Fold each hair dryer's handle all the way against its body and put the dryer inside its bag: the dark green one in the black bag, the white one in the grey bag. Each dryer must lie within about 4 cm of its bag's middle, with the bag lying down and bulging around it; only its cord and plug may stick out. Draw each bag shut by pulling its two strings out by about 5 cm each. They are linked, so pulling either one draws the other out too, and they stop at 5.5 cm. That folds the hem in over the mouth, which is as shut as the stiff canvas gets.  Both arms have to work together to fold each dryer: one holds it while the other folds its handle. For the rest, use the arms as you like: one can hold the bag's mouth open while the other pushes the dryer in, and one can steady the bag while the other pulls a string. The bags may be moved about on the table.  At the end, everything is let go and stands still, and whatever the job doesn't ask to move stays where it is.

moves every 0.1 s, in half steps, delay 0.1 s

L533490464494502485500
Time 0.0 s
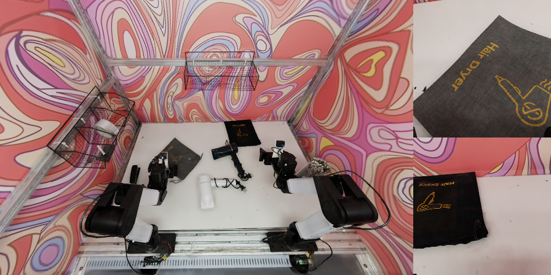C551 R587675373501529596600502498093 L439688361490542590599515504093

L566482427488506473500
L593474398481506460500
L592480387475502456500
L582508379461498458500
L573528373454494462500
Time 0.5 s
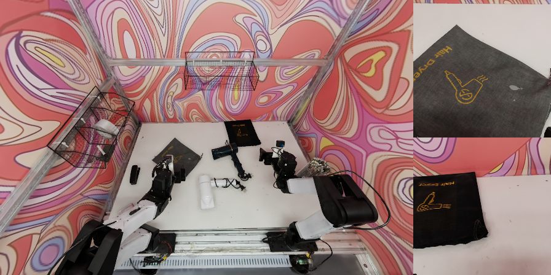C551 R587675373501529596600502498093 L457677347508542590600494494093

L568528371451490465500
L566514376452486465500
L558502380454482466500
L550498380456478469500
L544502386452474467500
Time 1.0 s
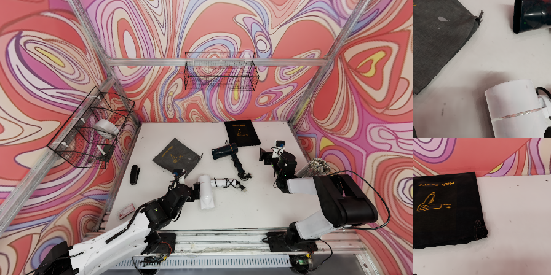C551 R587675373501529596600502498093 L480678321528560575594467491093

L541502394448472466500
L515504435461470477500
L492504472477474488500
L480504498489478496500
L484496503496486499500
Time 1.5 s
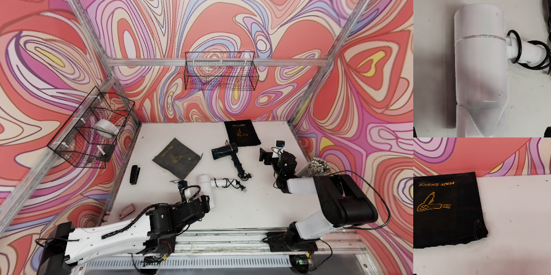C551 R587675373501529596600502498093 L489679304535571561587452506093

L488492504500492500500
L490490505502494501500
L492488506
L496490507
L496492505
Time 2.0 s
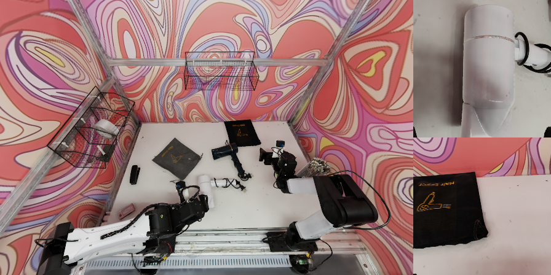C551 R587675373501529596600502498093 L488679304533573561586451512093

L497498503
hold
hold
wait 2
L515520518
L529540535
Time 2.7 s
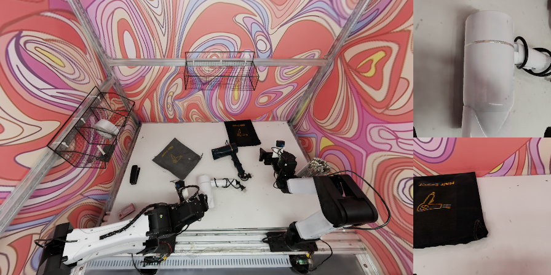C551 R587675373501529596600502498093 L487678305532572562586451512093

L541558547500506500500
L549572543498510499500
L548562533499512496500
L551542525501512490500
L542532518501512490500
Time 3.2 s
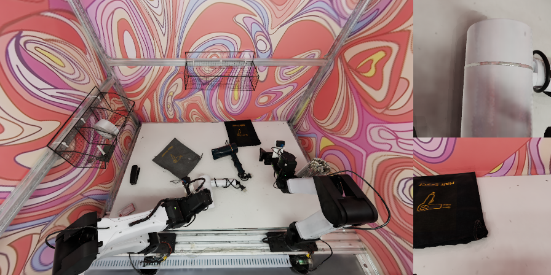C551 R587675373501529596600502498093 L491688314527573562588455515093

L532530513501510492500
L522528505498510493500
L517526499497508495500
L512522496497508497500
L507520492496506499500
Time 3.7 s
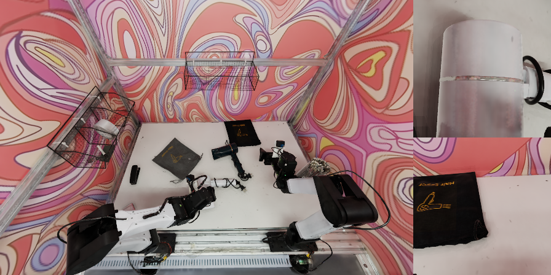C551 R587675373501529596600502498093 L496691318531571563587452513093

L504520489496506499500
L502520488496506501500
L500522487496506501500
L500522487495506503500
L499518489495506503460
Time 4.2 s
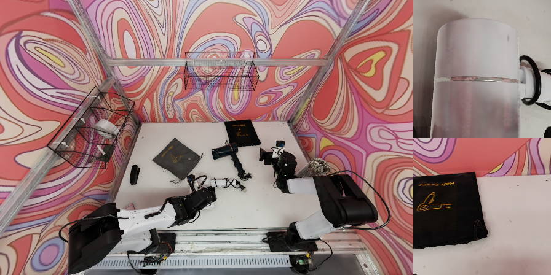C551 R587675373501529596600502498093 L497692318532571563586451512093

L502510492497504501460
L504504495498502499476
L499504496498502499487
L499504496498502499487
L499504496498502499487
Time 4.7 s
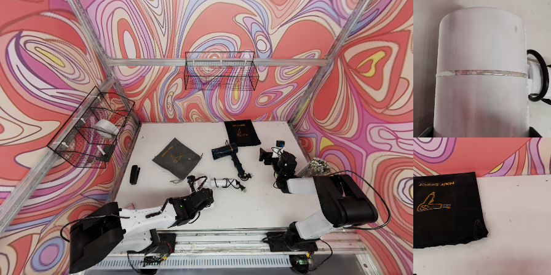C551 R587675373501529596600502498093 L497693317532572562587451511065

R473500485487490506460 L499486491499500497490
R444498471475482511460 L497466484499500496490
R419494459467474517460 L490460459501496484490
R407492455462470519460 L486454441505492472490
R408504453455470521460 L490458446507488466490
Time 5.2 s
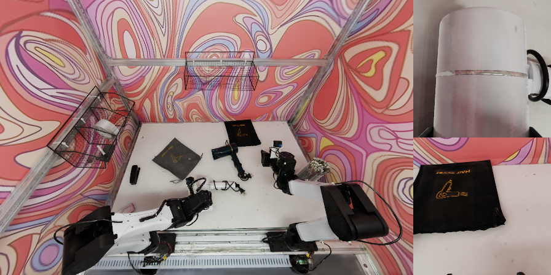C551 R579674369492538592600507506034 L495693312534573559587451510065

R409516449451472522476 L494458467509480465490
R407520442447472520494 L501458496510478470490
R408518440448472519500 L504458514512478477490
R409514438448474519500 L507458523511482480490
R409512437448476517500 L510458522512484483490
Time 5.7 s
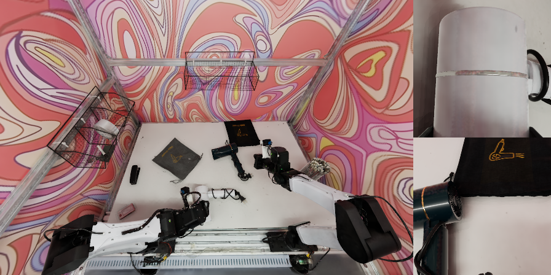C551 R562675360471559575596521520000 L493692303540570559582444511065

R410512435446478516500 L510458522512486483490
R410516435445480514500 L512458521512488483490
R412524435442480510500 L512460521511490485490
R412528433440482510500 L513464517511492487490
R413526431439484507500 L515470513508494488490
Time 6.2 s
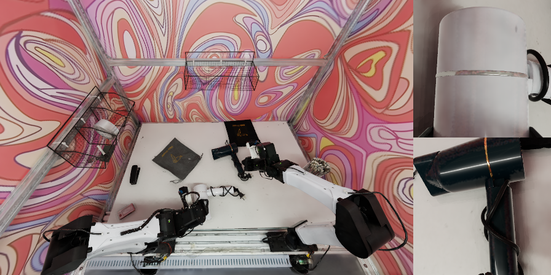C551 R544676351456575550590535526000 L492691304539568562580442514065

R414524430439484505500 L516474509506498489490
R414522430440486503500 L515478505503500490490
R416524428439488501500 L514482502502502494490
R421532428442490498500 L510488503
R427540428442490498500 L504496501
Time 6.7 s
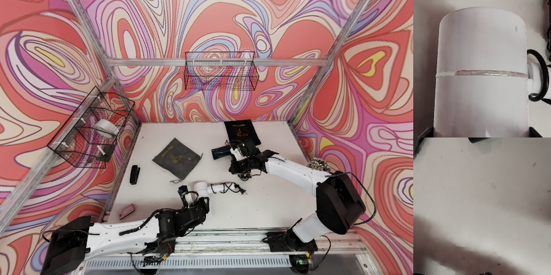C551 R526681341452586518587545522000 L494687306540564565577438514065

R454552436454494498500
R474560450466498500500 L499504497
R492540466481500500500 L499504497
R497522476489500501500 L499504497
R494508485493500502500 L499504497
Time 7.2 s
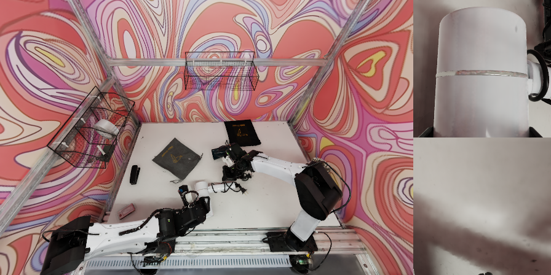C551 R519690333453588498587547515000 L494687306541564565576437513065

R494504487493498502500 L499504497
R496504486493498502500 L499504497
R496506486494498500500 L499504496
R498506487494498500500 L499504496
R499506489 L499504497
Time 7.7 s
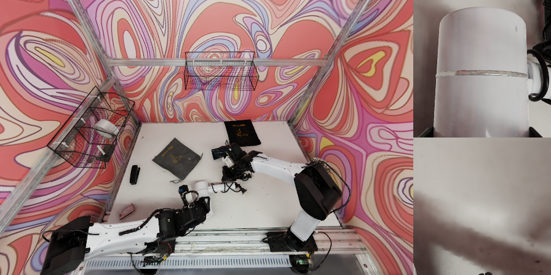C551 R518690333452588498587548514000 L494687306541564565577437513065

R501506492
R502504492
R502502494
R504502495
R503502497
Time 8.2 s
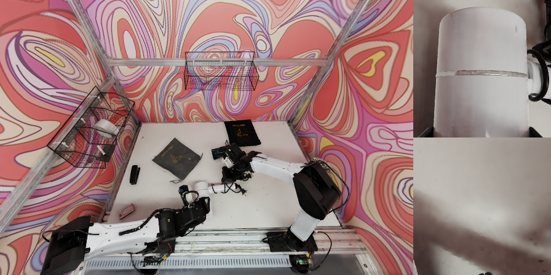C551 R518691332452588496587548514000 L494687306541564564577438513065

hold
R515500473504502499500
R529500451508504501500
R531494430512506502500
R522478433520508504500 L499494508504494495490
R502476442523510506500 L499494510504492495490
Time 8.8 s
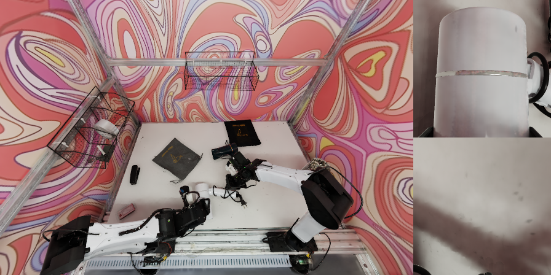C551 R523693321453588495587547513000 L494688304542566562579440511065

R490480442522512505500 L499494510504492495490
R472484444522512505500 L499494508504494495490
R462484450522514505500 L499494508503494497490
R467482479519514506500 L500496506
R465484493517516506500
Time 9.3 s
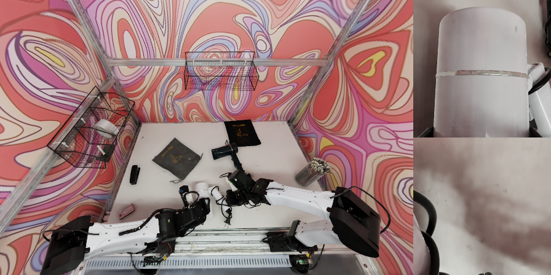C551 R521693305453588503587546517000 L494687305542565564578438512065

R465488497515516505500
R461488489515514505500
R472490495511512504500
R473492504510510503500 L498504499
R470490513509510505500 L499506496
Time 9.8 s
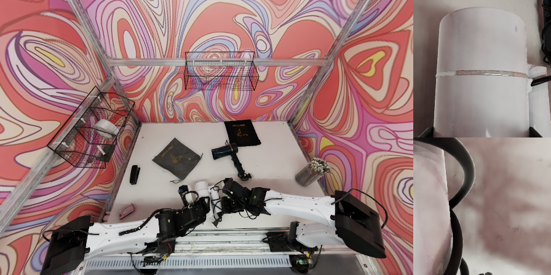C551 R514692299452587510587546516000 L494686306541563566576437514065

R466486514511508506500 L502508492497506503490
R464478520512508508500 L502508492497506503490
R460470527513508511500 L502508492497506503490
R456466530515506513500 L502506492497506503490
R453464529515506513500 L502506492497506501490
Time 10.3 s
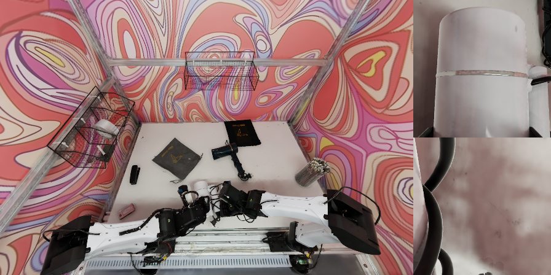C551 R513695297456589509589543514000 L494686307540563567576437514065

R451464528515506513500 L502506492497506501490
R452462531514506515500 L502506492497506501490
R454460531515506518500 L502504492496504501490
R454456531515504520500 L504502493
R455456534517504520500 L504502495
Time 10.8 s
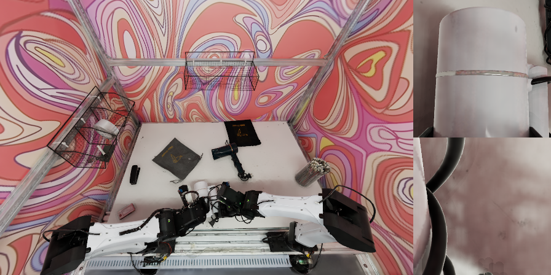C551 R512696296458590509591540513000 L494687306540564566577438513065

R455456534517504520500 L504500495
R453454533517504520500 L503500497
R454456531515504520500
R455458527513502519500
R457462522510500520500 L504496499
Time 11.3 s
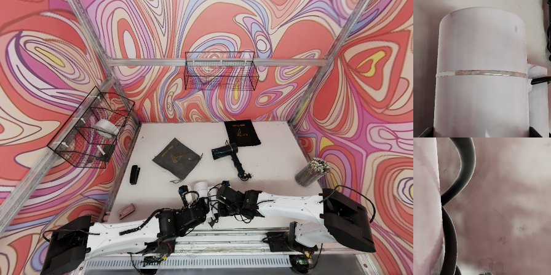C551 R512695298459590513591540513000 L493688306540565565578439514065

R463470515506500519500 L506494502
R468476508505500516500 L508490502502500494490
R473480504502498513500 L507488504504498493490
R475480506502498513500 L507488504504498493490
R501478509502498513500 L507498504501498504490
R525476513502498513500 L504508506499498515490
R526478511502498513500 L506506506499498515490
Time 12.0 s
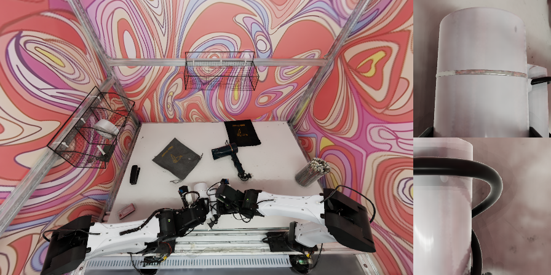C551 R510693300456588516590542513000 L493689305539567563580441514065

R537474504501496509500 L504508506501498517490
R541480497499494504500 L497510503499500521490
R547482492497494501500 L493518502498500527490
R546486488497494497500 L489516501499500527490
R554506484494496487500 L485514499500500525490
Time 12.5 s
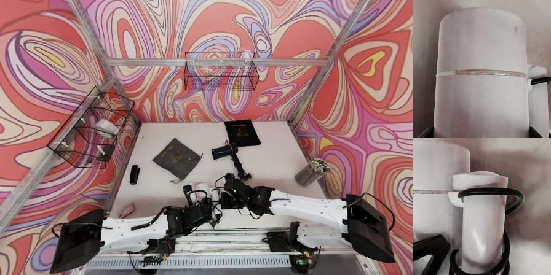C551 R512683304445581520584553515000 L496691306534571562583447516065

R555520480490496480500 L479516499500498525490
R555524480490496478500 L474518502502498526490
R552518481490498480500 L472516501502498526490
R549512485491498482500 L472514501502498526490
R549510487491498482500 L473514504502498526490
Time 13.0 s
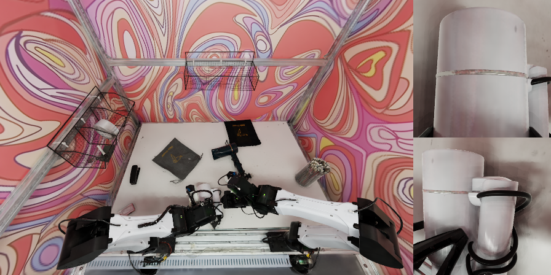C551 R514680304445581519583553516000 L497692305531574560586451515065

R549514487491498482500 L472514503503496524490
R545522483492498480500 L470514503503498524490
R544526481492498480500 L466514501503498522490
R542528482492498480500 L466514501503498522490
R541528484493498483500 L466514501503498522490
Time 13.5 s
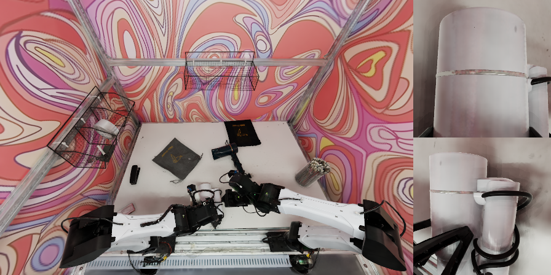C551 R515678304445581519583553516000 L497692306530574560587453515065

R539526485493498483500 L466514501503498522525
R539526483493498483500 L468514502503496522525
R537528485492500485500 L468514500502498520518
R532524487494500487500 L466524493496500520500
R525522489495500490500 L468528489494502519500
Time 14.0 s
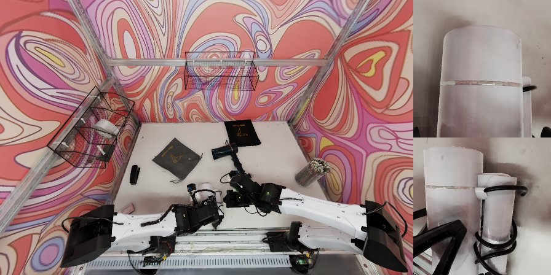C551 R517678304447583518585551516000 L497691307527572564587454515088

R518520491494500492500 L474524489493502515500
R510514495497500495500 L482520492495502509500
R503506497 L487516494496500505500
L490514492
L492512493
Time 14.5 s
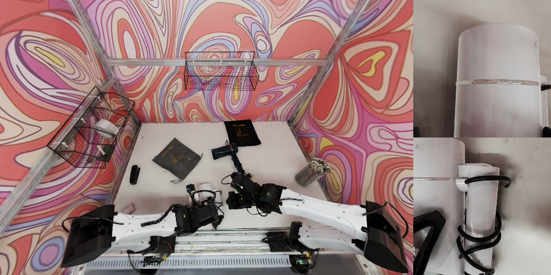C551 R520681302451586516587547515000 L495692307523574563590459516089

L491512495
L493510496
L493508496
L495508496
L495508496
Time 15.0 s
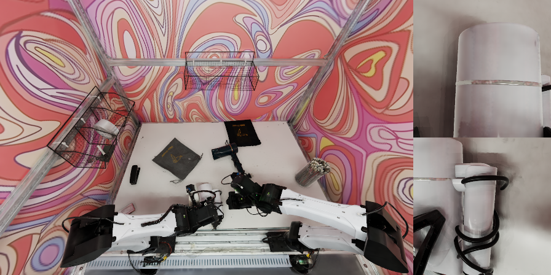C551 R520681302451586516587547515000 L494693306523574563590459516089

L495508496
L495508496
L495506496
L495506496
L495506496
L494506498
L494506498
L484476478
